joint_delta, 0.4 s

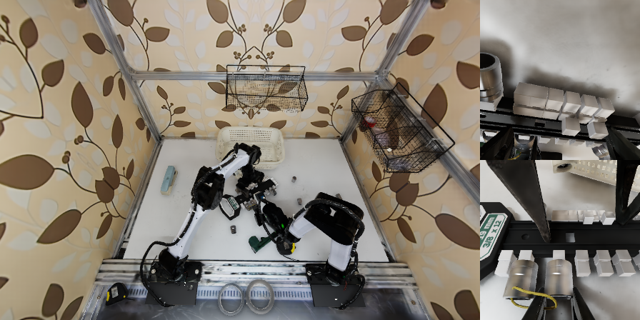R joints 52 108 27 48 17 12, 277 -21 18, 72 47 -52, 53 -84 -2, 23. L joints -34 146 130 -80 18 -81, 362 -5 33, -23 -22 -95, 74 -67 -2, 89. Camera -137 43 890, 62 2 -78, 1 -100 -1

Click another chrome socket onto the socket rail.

R499502502501500500488 L492515489514501502501
